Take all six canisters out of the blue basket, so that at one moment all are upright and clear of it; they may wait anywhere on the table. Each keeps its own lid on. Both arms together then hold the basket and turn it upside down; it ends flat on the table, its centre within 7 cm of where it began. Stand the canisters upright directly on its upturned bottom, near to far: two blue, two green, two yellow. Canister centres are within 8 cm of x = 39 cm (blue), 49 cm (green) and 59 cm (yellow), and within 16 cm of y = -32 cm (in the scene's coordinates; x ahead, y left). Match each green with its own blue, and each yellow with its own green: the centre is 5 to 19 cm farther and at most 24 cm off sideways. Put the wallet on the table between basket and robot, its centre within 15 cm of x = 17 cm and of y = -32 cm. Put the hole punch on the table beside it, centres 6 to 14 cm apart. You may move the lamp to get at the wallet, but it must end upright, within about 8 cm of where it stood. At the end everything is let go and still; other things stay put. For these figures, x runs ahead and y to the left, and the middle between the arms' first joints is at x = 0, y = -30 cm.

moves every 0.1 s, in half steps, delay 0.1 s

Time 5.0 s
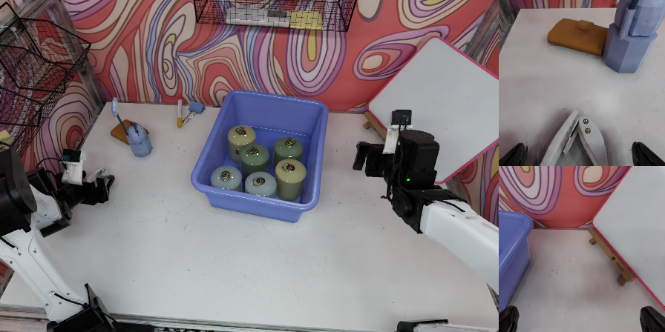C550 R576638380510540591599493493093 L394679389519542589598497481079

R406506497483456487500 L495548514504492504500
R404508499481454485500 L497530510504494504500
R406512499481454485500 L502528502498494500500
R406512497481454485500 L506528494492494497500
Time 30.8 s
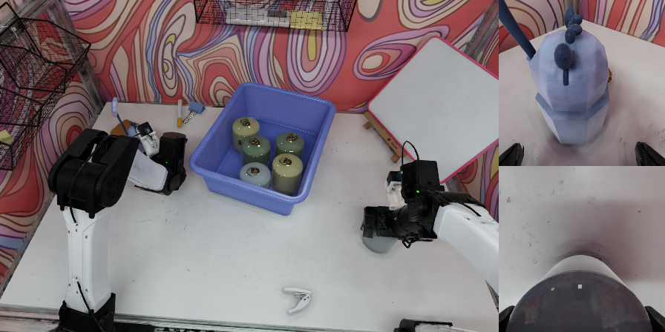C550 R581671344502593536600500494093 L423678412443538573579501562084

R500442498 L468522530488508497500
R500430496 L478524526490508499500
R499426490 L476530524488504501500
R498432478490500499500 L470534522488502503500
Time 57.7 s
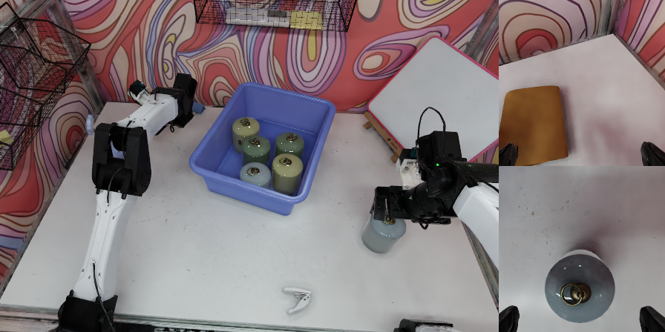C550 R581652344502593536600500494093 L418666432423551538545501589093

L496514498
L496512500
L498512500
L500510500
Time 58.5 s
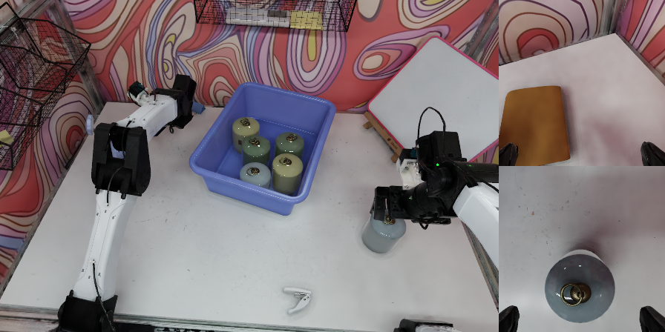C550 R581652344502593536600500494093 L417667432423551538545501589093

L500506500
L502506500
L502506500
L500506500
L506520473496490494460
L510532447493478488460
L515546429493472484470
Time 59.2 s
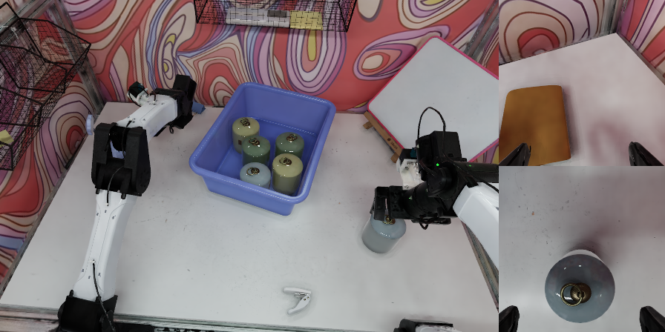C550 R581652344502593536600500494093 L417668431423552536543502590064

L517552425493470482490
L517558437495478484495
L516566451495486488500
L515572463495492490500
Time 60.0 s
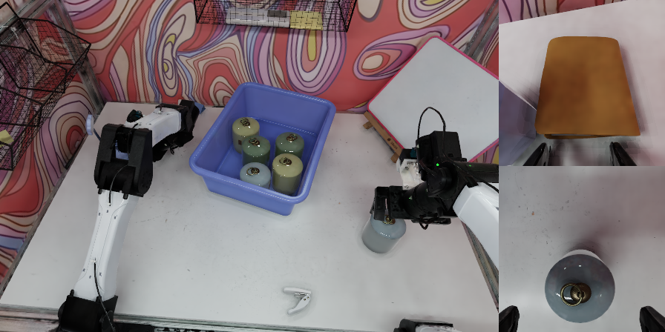C550 R581652344502593536600500494093 L416683417421557521528505596044

L516504501503500492500
L506504502502500494500
L494502504502500494500
L485502513502500498500
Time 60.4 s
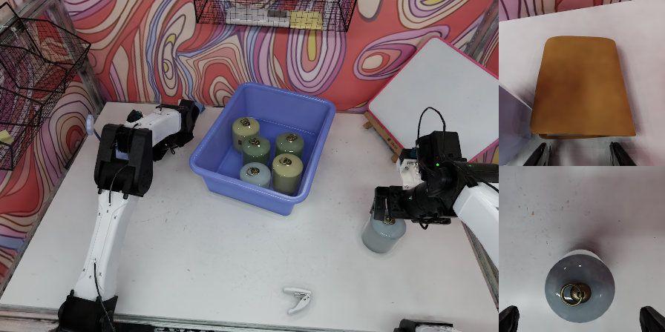C550 R581652344502593536600500494093 L416683418421557522528503596044

L479502520502502502500
L470502524500502506500
L466502529501500508500
L464502531501500512500
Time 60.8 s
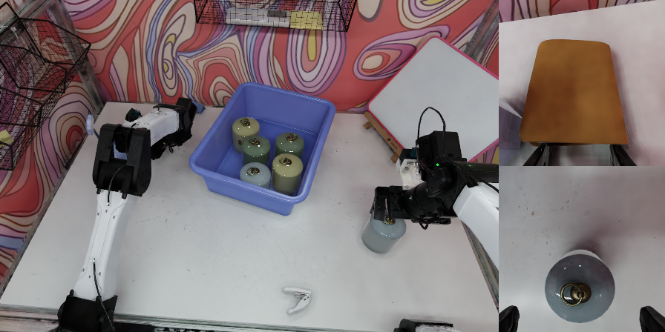C550 R581652344502593536600500494093 L414683421421557523529501596044

L462500531503500514500
L460500529501500514500
L458500529501500514500
L458500531501500516500
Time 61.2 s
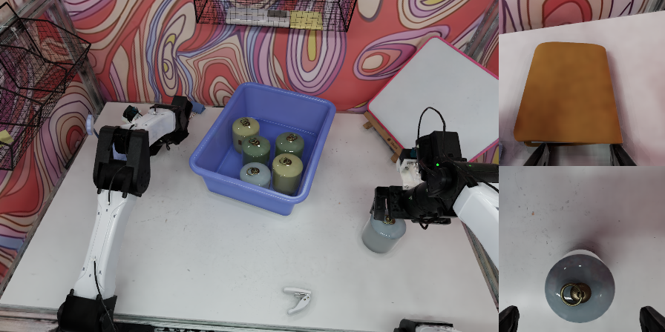C550 R581652344502593536600500494093 L411683424419553525529501596044

L458500529501500516500
L458502531501500516500
L460502531501500516500
L470502522501498512500
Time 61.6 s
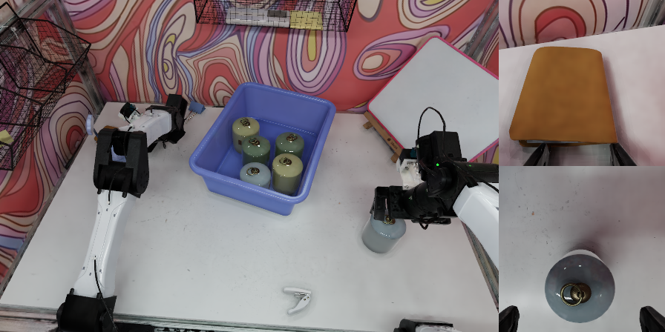C550 R581652344502593536600500494093 L405683429416547526530501595044

L477502512499498508500
L486502505
L488504501
L492468501
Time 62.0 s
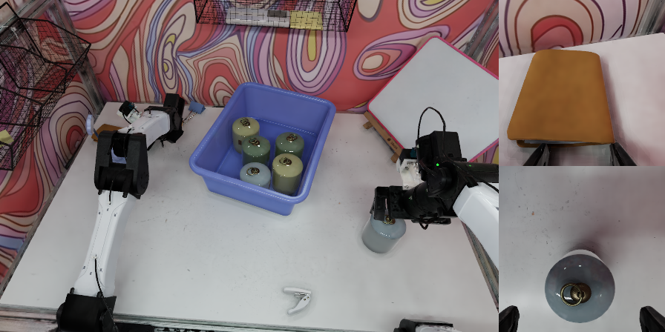C550 R581652344502593536600500494093 L403683431414544526530502595044

L494432502498500502500
L481416509500506502526
L465414515500510502526
L467428510500510502513
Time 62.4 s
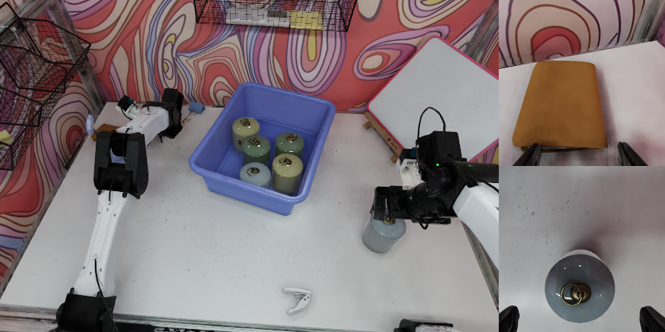C550 R581652344502593536600500494093 L402679432414544526531504595063

L479434516506506500500
L495446514510506497500
L507458514508506495500
L511462511510504495500
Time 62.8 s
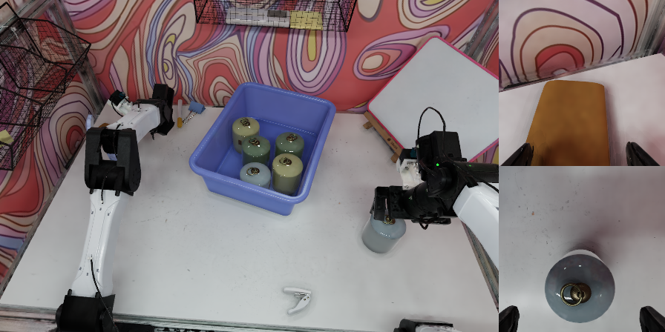C550 R581652344502593536600500494093 L397675432414543526532507594070

L511460509510504495500
L509462507510502495500
L506468506508502497500
L504484504
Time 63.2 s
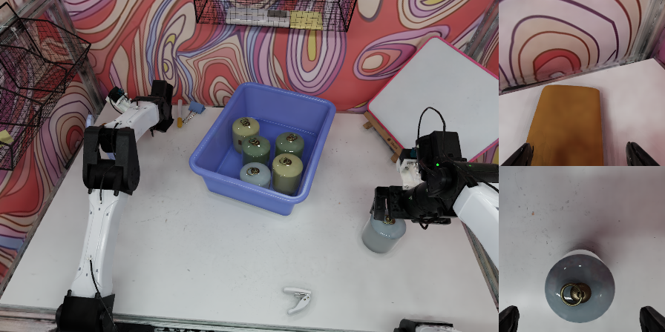C550 R581652344502593536600500494093 L398671433415543529533504594070

hold
L500512500
L500514498
L500512498
L500512498
L500512498
L500512498
L500510498
L500510498
L500510498
L500510498
L500510498
L500510498
L500510498
L500510498
L500510498
L500508500
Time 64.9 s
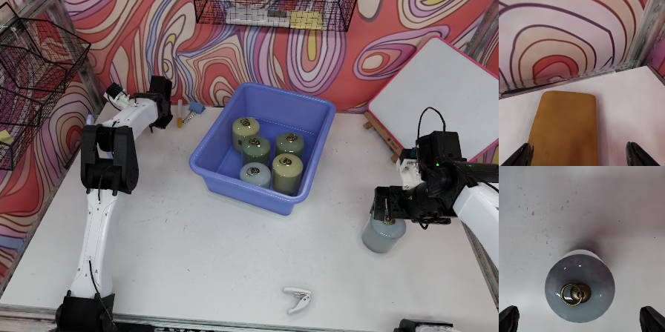C550 R581652344502593536600500494093 L398669434415543530534502594070

L500506500
hold
L500496500
L500494500
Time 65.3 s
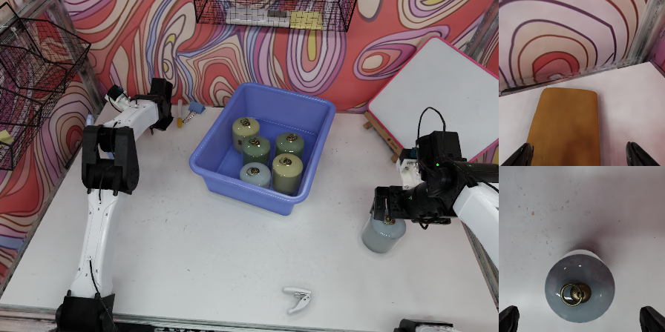C550 R581652344502593536600500494093 L398671433415544529534503594070

L500494500
L482498499497502492500
L464502499495504482500
L454506497492506475500
L437502494492504471500
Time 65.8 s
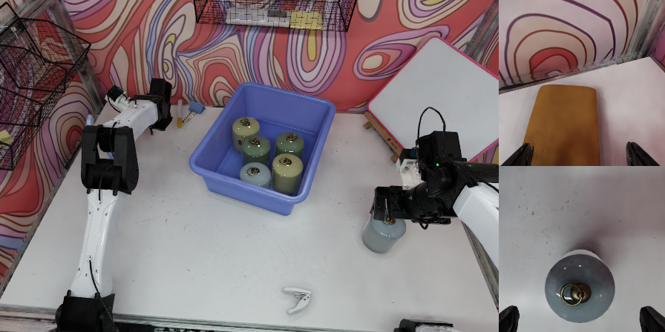C550 R581652344502593536600500494093 L398672434416546530535504594070

L444500496492504473524
L462500503496506472524
L487500509498506476512
L499510512500506478500
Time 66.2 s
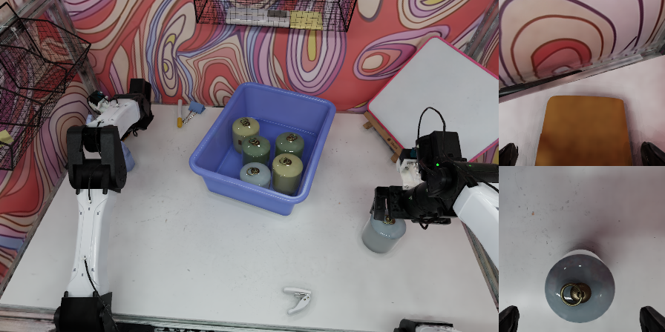C550 R581652344502593536600500494093 L388677431424559525535506593093

L503522510501504482500
L498538504499502486500
L494540502497500490500
L492526503499500492500
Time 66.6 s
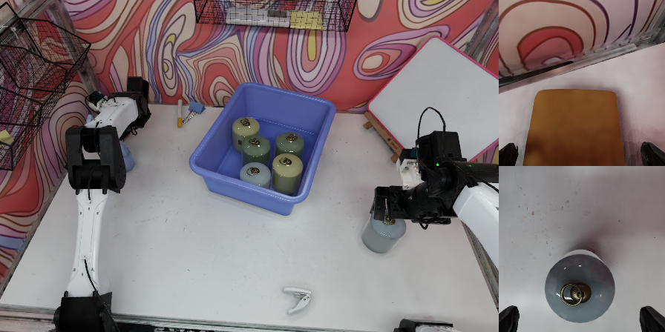C550 R581652344502593536600500494093 L389680433429565527538504592093

L492518503502498494500
L490510505504498496500
L490514505504498496500
L490520505
L490526503
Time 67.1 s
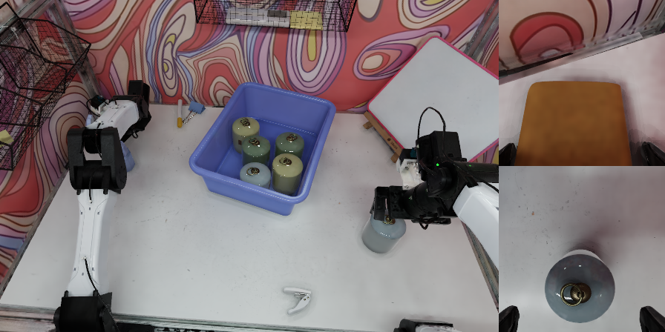C550 R581652344502593536600500494093 L389683433430566526539504592093

L490526501
L490526499
L492524497
L492524495
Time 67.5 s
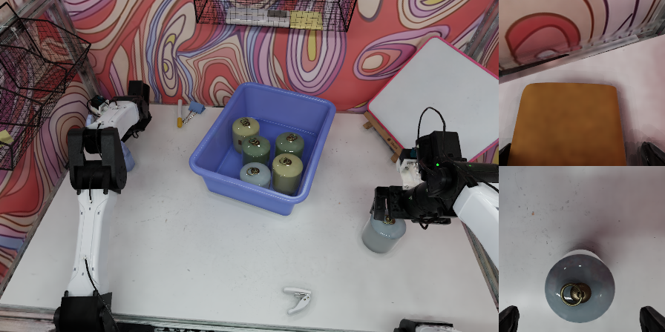C550 R581652344502593536600500494093 L389683434430565528539502592093

L492524495
L492524495
L492524495
L493524492
L495522490
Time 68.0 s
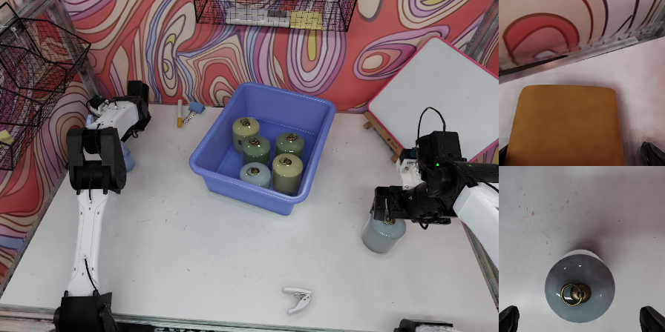C550 R581652344502593536600500494093 L388683434430565529538500592093

L497520490494500498500
L497522490494500498500
L497520490494500498500
L499520490494500496500
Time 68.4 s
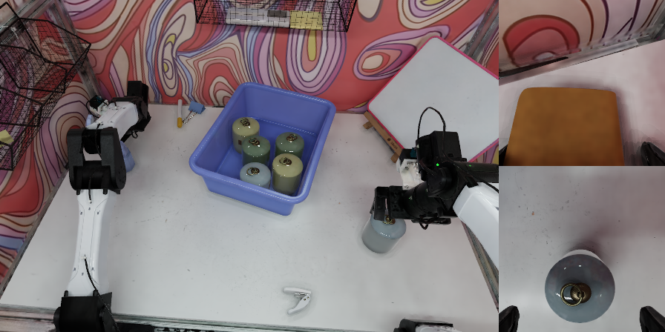C550 R581652344502593536600500494093 L388683434429565529538500593093

L499520490494500496500
L501520490494500496462
L499520490494500496462
L501520492494502494480
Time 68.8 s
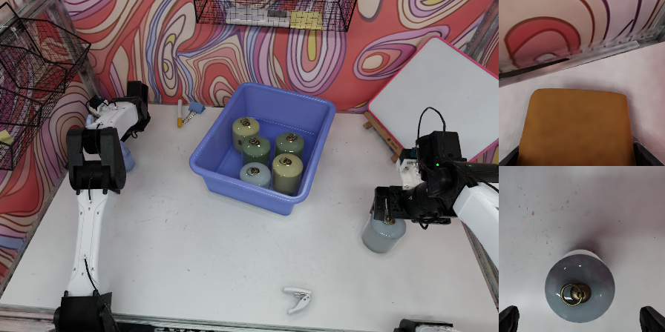C550 R581652344502593536600500494093 L388683434429564529537500593075

L503520492494502496482
L501518492494502496482
L501518490494500496482
L503518490494502496490
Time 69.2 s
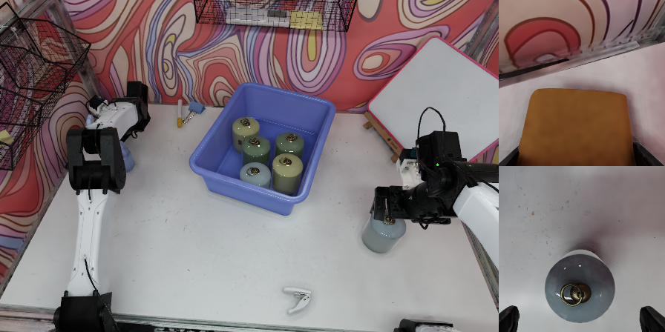C550 R581652344502593536600500494093 L388683434429564529537500593075

L503520490494502496490
L503520490494502494490
L503518490494500494490
L503494492494502498490
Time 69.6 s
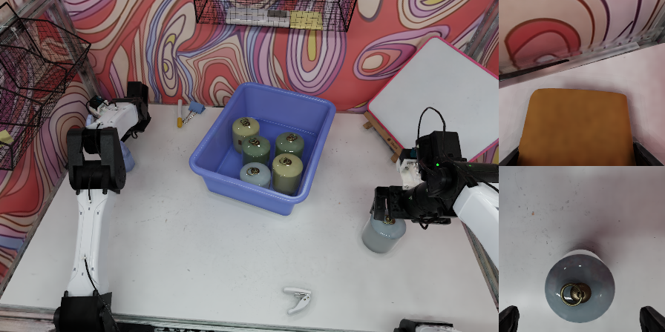C550 R581652344502593536600500494093 L387683434428563529537500593075

L503466492496502500490
L507438489496504504490
L511412489499504508490
L531388484501510510490
L553364482505514514490
L548366493509512513490
L559352508519514515490
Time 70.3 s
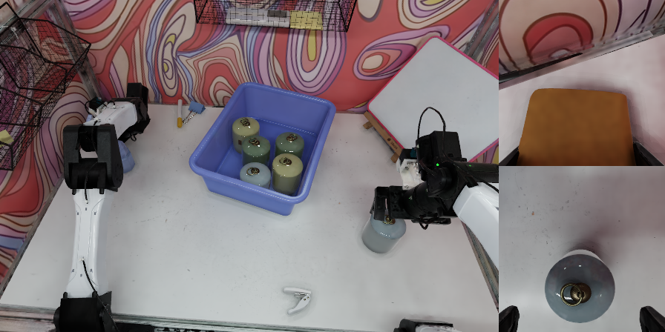C550 R581652344502593536600500494093 L389682429429566525540508591075

L543362517525510514490
L547352511525510516490
L531358516527506516490
L541344513529508518490
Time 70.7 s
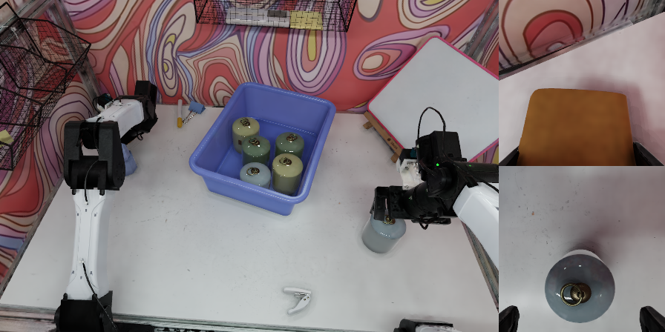C550 R581652344502593536600500494093 L396678427430565529546510588075

L533354516529504516490
L545344509531508516490
L533356512531506514490
L544348503529510516490
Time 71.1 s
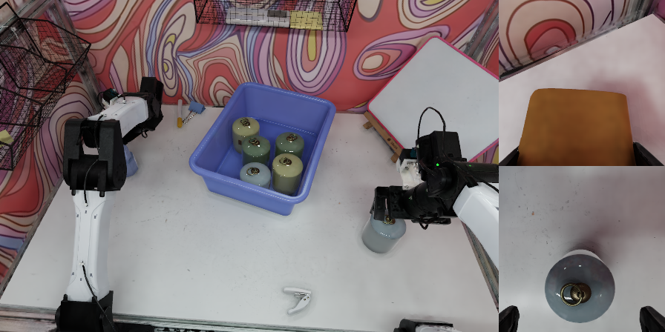C550 R581652344502593536600500494093 L401673427430564532549510586075

L533354510531506514490
L544348501531512514490
L534360506531508512490
L546356495529514512490
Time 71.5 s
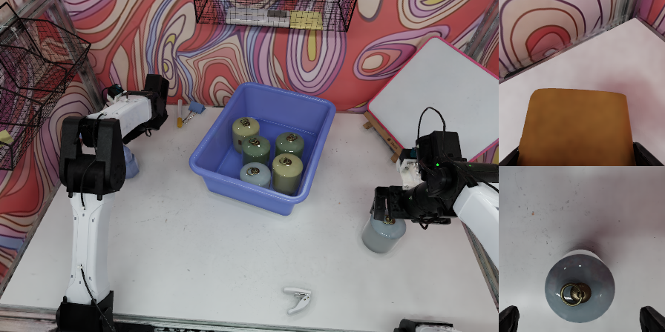C550 R581652344502593536600500494093 L406667425431562537554511583075

L534362506531510510490
L546358493531516510490
L557352486533524508490
L547364489531520508490
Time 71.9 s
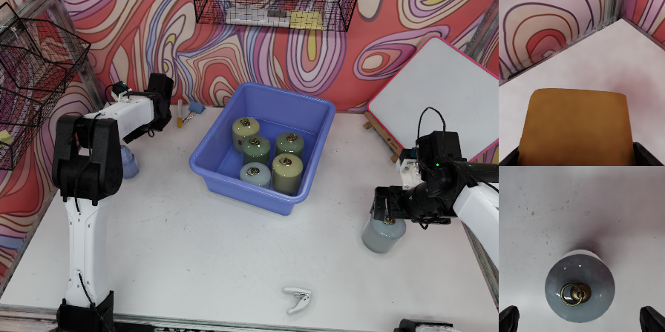C550 R581652344502593536600500494093 L411663421433561542560511579075

L557358490532526504490
L563360489532532500490
L572370471528540498490
L582366468528544498490
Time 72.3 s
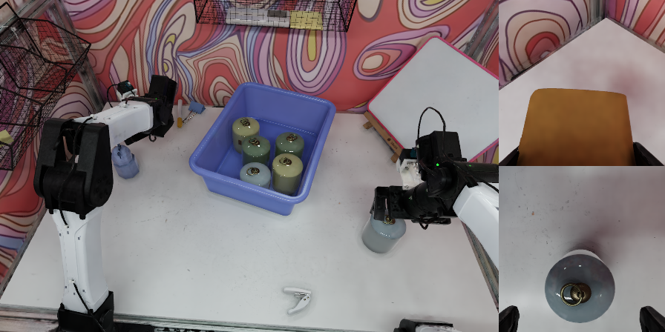C550 R581652344502593536600500494093 L418657415438560551570512571074

L565374489532532498490
L565378489532532496490
L569390481528534496490
L577398462524540496490
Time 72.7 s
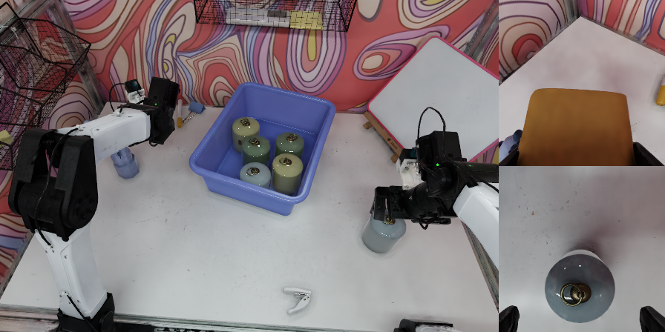C550 R581652344502593536600500494093 L426652409449561561581510558074

L587392460526544496490
L587390462528546494490
L585398462528544494490
L585406460525544492490
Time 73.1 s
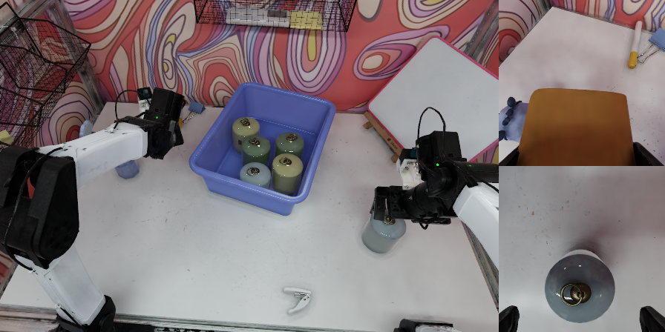C550 R581652344502593536600500494093 L437650399464564568591510539074

L585410458524544492490
L587412456524544492490
L585412456525542492490
L587414454524542492490
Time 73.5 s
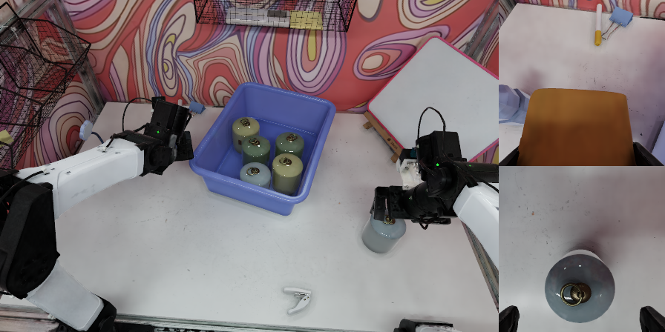C550 R581652344502593536600500494093 L448649390480566573598509519074

L585416454523542490490
L585416454523542490490
L583420450521542490490
L582422448519542489490
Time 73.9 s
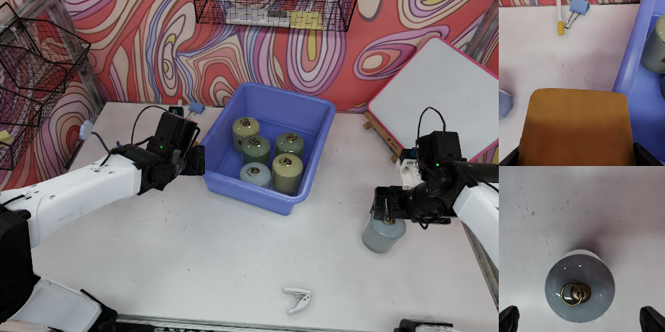C550 R581652344502593536600500494093 L459648380496567574600508498074

L582426446517542489490
L580428444517542489490
L582428442517544489490
L582430442517544489490
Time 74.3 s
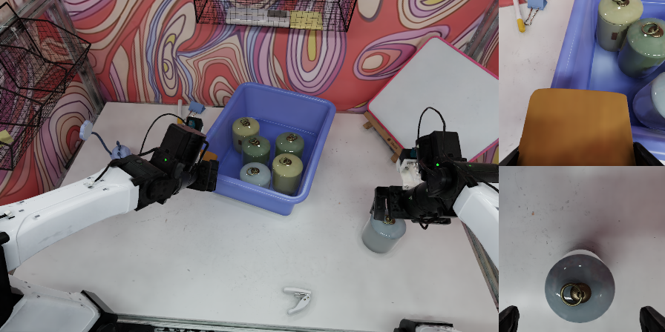C550 R581652344502593536600500494093 L470648371513569572597507477074

L582428442517542487490
L580430440515542487490
L580430440515542487490
L580430440515542485490
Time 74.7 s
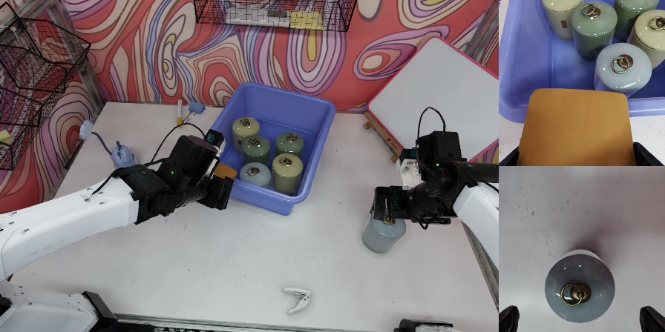C550 R581652344502593536600500494093 L481648361527571565590505457074

L580430438515542485490
L582428438515542483490
L582426438515542481490
L582422440513542481490
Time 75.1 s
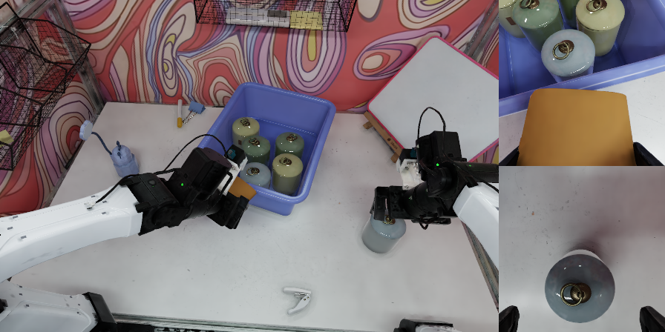C550 R581652344502593536600500494093 L492649350539573556579504439074

L584420440513542479490
L588418442513544479490
L594418443512544477490
L596422443512544477490
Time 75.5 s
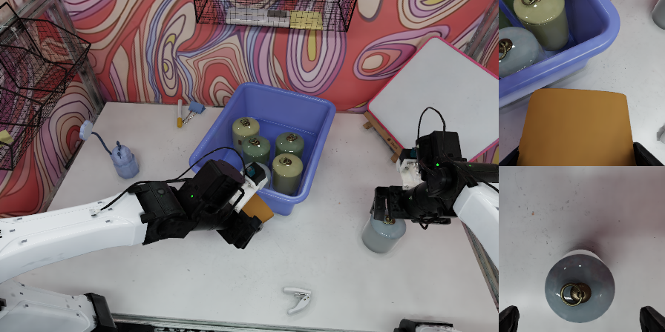C550 R581652344502593536600500494093 L501650340549575543565501424074

L588440445512540475490
L585454452512536475490
L570474469514528473490
L557496482514520473490
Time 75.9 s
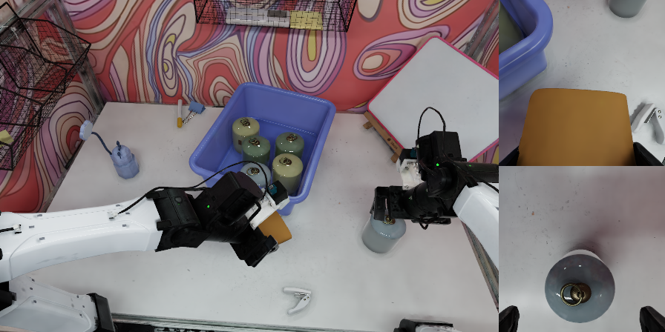C550 R581652344502593536600500494093 L510653331556577531550499414075

L541512491516512475490
L542510499516508473490
L548502505520508468490
L553498510520506466490
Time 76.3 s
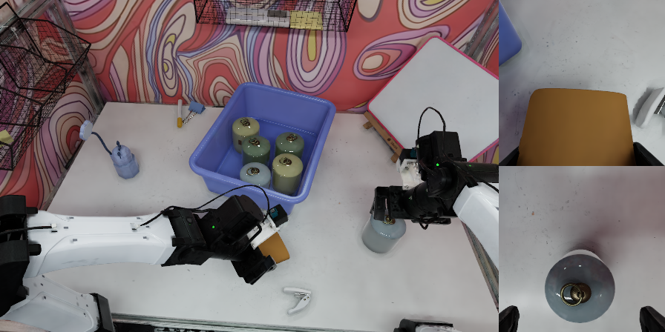C550 R581652344502593536600500494093 L509667328555579527547498411075

L555498512520506466490
L557490512519506465490
L559470514519506465490
L559460516519506465490
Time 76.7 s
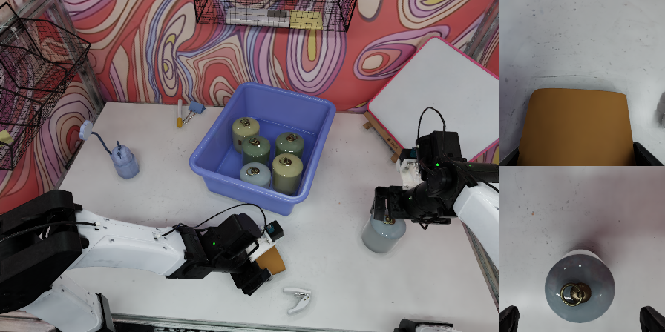C550 R581652344502593536600500494093 L508681327554580527546498411075

L553464512518506471490
L545472509516506475490
L538478505513504479490
L532482502511504483490
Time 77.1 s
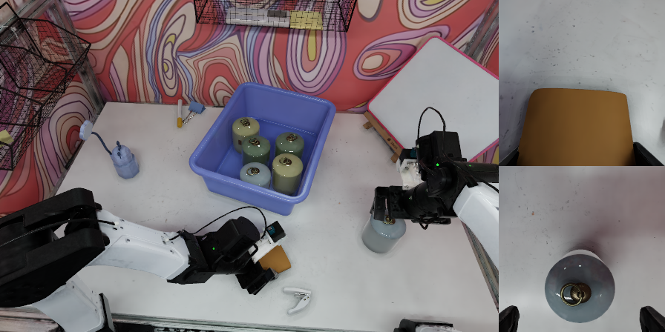C550 R581652344502593536600500494093 L512683329562573530546498411074

L526486498509504487490
L522490494507504489490
L518494495506504494490
L516498493506504496490
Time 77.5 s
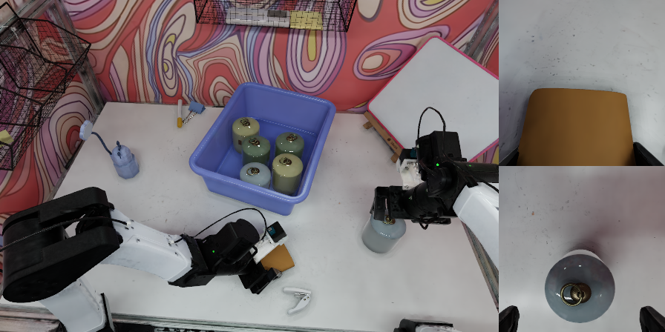C550 R581652344502593536600500494093 L514683330565569532546498411074

L511502491504504498490
L507502489
L505502488
L503502486
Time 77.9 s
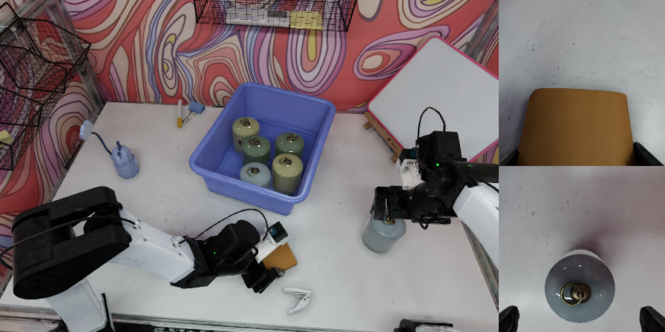C550 R581652344502593536600500494093 L516683331567567533545500411074

L501502484
L501502484
L501502484
L501502484
L501502484
L501502484498504502520
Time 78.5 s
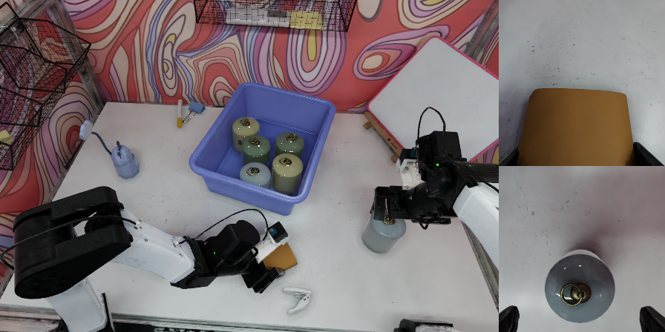C550 R581652344502593536600500494093 L516683331567566534545500411074

L501502484498504502520
L499502484498504502516
L495502492
L495502492
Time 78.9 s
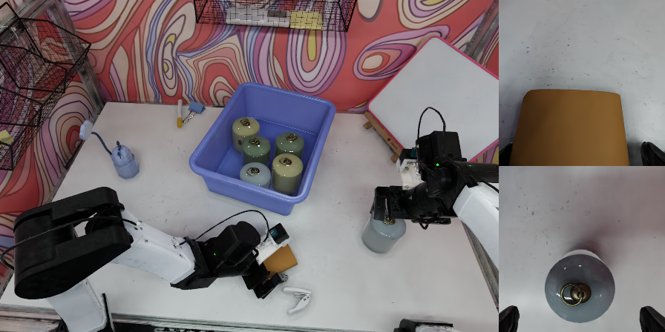C550 R581652344502593536600500494093 L516683330568566533544500410093

L498500494
L498500494
L498500494
L498454494
L498408494
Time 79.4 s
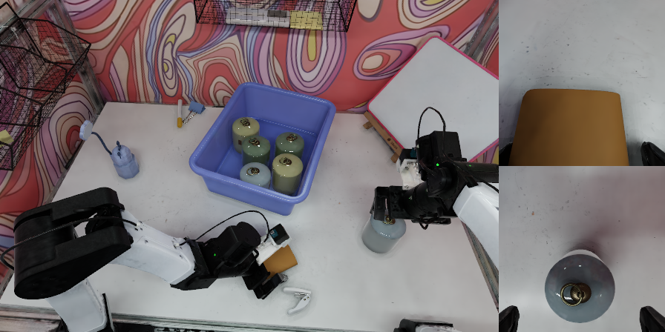C550 R581652344502593536600500494093 L516683330567567533544500410093

L502366500
L521326513505500490500
L534352520509500483500
L529354518509498485500
